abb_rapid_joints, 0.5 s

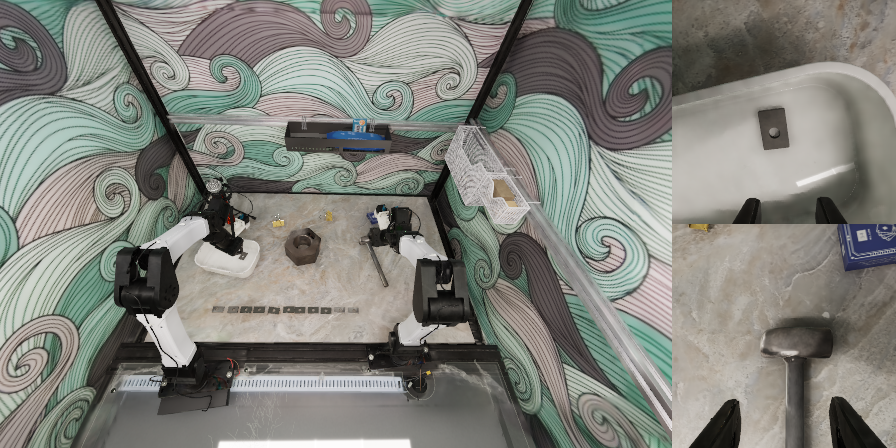R joints -7 89 52 -13 -16 -7, 400 -303 122, 65 20 -73, 16 -98 -13, 45. L joints -9 110 83 -50 4 23, 403 230 90, 21 -11 -97, -53 -85 -2, 31. Camera -146 -61 882, 62 -10 -77, -12 -99 3
T_ROB_R: MoveAbsJ [-6.9,88.7,52.0,-12.9,-15.9,-6.7], vmax, fine, tool0;
T_ROB_R: g_MoveTo 44.7;
T_ROB_L: MoveAbsJ [-9.0,110.0,83.0,-50.0,4.4,22.8], vmax, fine, tool0;
T_ROB_L: g_MoveTo 31.0;

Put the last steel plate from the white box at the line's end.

T_ROB_R: g_MoveTo 45.0;
T_ROB_L: MoveAbsJ [-8.0,111.5,78.0,-40.6,5.0,17.8], vmax, fine, tool0;
T_ROB_L: g_MoveTo 30.0;
